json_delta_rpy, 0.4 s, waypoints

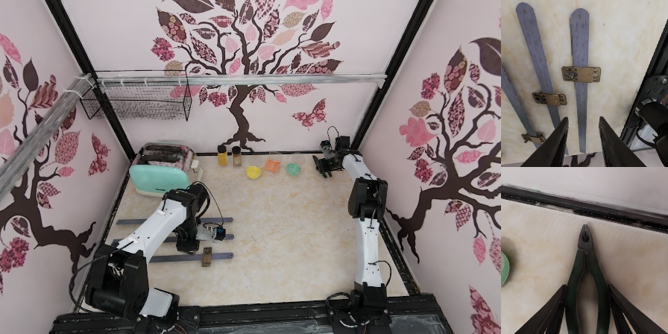R 630 -340 19, 53 16 -84, 26 -96 -1, 55. L 195 239 101, -9 1 -100, -100 -2 9, 40. Camera -147 64 889, 67 -3 -74, -3 -100 2

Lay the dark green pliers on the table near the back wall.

{"right": {"position": {"x": 3.7, "y": 4.9, "z": -6.2}, "rotation": {"roll": 0.1, "pitch": -0.5, "yaw": 0.0}, "grip": 0.49}, "left": {"position": {"x": 0.2, "y": 0.0, "z": -0.1}, "rotation": {"roll": -0.4, "pitch": -0.1, "yaw": -0.2}}}
